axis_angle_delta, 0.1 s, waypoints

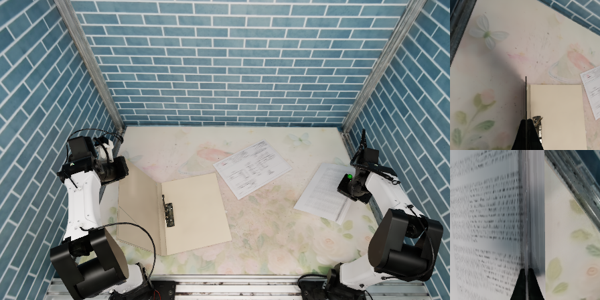R 308 -421 101, 25 -21 -95, -61 -79 1, 2. L 342 391 204, 61 -15 -78, 21 -91 35, 3. Camera -130 55 896, 63 -1 -78, 0 -100 1

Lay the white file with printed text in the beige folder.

right position: -0.2 0.4 0.3; rotation: 0.69 0.65 0.31 1.3; gripper: 0.0
left position: 0.0 0.2 0.0; rotation: 0.20 0.27 0.94 0.3; gripper: 0.0
